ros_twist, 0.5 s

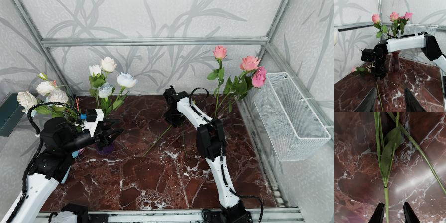R 455 -83 57, 9 12 -99, -63 -76 -15, 28. L 252 120 351, 48 -87 -9, -88 -48 1, 41. Camera -114 -51 882, 63 -1 -78, -2 -100 0

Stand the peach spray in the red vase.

right_twist: {linear: {x: 0.009, y: 0.011, z: -0.064}, angular: {x: 0.00, y: 0.00, z: -0.01}}
right_gripper: {position: 0.028}
left_twist: {linear: {x: 0.000, y: 0.000, z: 0.000}, angular: {x: 0.00, y: 0.00, z: 0.00}}
left_gripper: {position: 0.042}
